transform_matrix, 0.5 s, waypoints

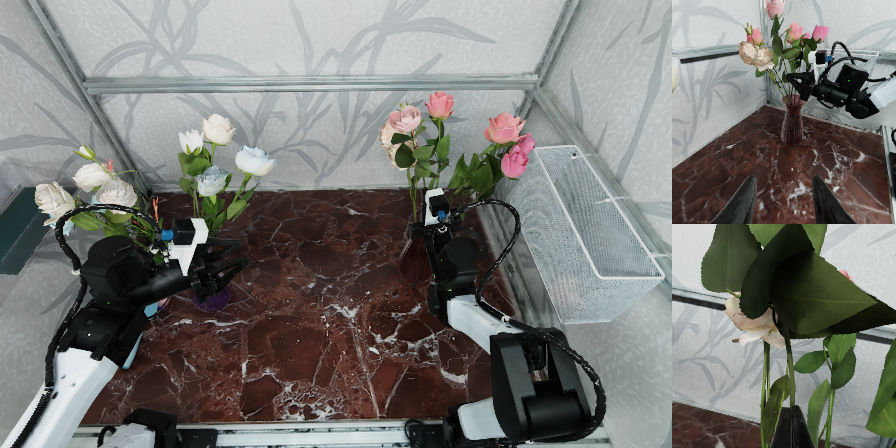R 432 -252 308, 96 13 27, 8 -98 19, 1. L 252 120 351, 48 -87 -9, -88 -48 1, 41. Camera -114 -51 882, 63 -1 -78, -2 -100 0
right matrix: -0.284 0.082 0.955 0.432 0.155 -0.979 0.131 -0.252 0.946 0.185 0.265 0.308; gripper: 0.001
left matrix: 0.054 -0.878 0.476 0.252 -0.077 -0.479 -0.874 0.120 0.996 0.011 -0.093 0.351; gripper: 0.041

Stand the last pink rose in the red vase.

right matrix: -0.222 0.072 0.972 0.435 0.275 -0.952 0.134 -0.240 0.935 0.297 0.192 0.254; gripper: 0.000
left matrix: 0.054 -0.878 0.476 0.252 -0.077 -0.479 -0.875 0.120 0.996 0.010 -0.093 0.351; gripper: 0.042
